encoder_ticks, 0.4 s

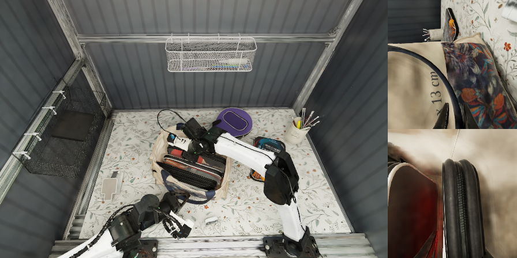R joints 48 122 108 -46 -2 -24, 353 93 142, 30 40 -86, 92 -34 16, 39. L joints -54 26 12 -7 0 95, 152 92 151, 54 -76 -35, -13 34 -93, 15. Camera -118 63 893, 63 -1 -78, -2 -100 -1
2595,3432,3280,1524,2022,1775,39,1430,2345,2186,1971,2052,3134,15

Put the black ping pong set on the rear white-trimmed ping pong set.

2594,3433,3274,1523,2011,1781,38,1430,2345,2186,1971,2052,3134,0
